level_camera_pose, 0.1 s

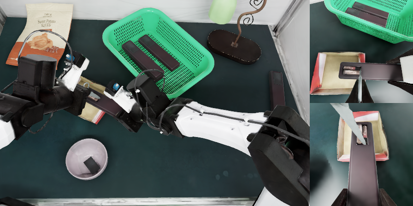R -68 651 312, -60 72 35, 50 0 87, 46. L -165 573 333, 39 71 59, 88 -8 -47, 4. Camera 728, 4 88 47, 100 -5 0
R483663328440572535550500587046 L459643333539571559588492453004

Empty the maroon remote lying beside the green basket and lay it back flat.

R482662328439571535549500587001 L458642335538569561588493453000
